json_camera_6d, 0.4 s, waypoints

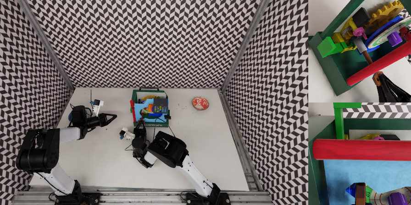R -74 122 923, 4 -77 63, -1 -63 -77, 6. L -228 79 889, 84 -22 50, 50 -4 -86, 23. Camera 870, 0 -64 -77
{"right": {"position": [-0.074, 0.122, 0.923], "rotation": [-0.999, -0.023, 0.035, -0.013, -0.633, -0.774], "gripper": 0.006}, "left": {"position": [-0.228, 0.079, 0.889], "rotation": [-0.211, -0.975, -0.076, 0.504, -0.042, -0.862], "gripper": 0.023}}

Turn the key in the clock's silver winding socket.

{"right": {"position": [-0.075, 0.121, 0.924], "rotation": [-0.590, -0.524, -0.614, 0.807, -0.350, -0.476], "gripper": 0.000}, "left": {"position": [-0.228, 0.079, 0.889], "rotation": [-0.210, -0.975, -0.077, 0.505, -0.041, -0.862], "gripper": 0.025}}
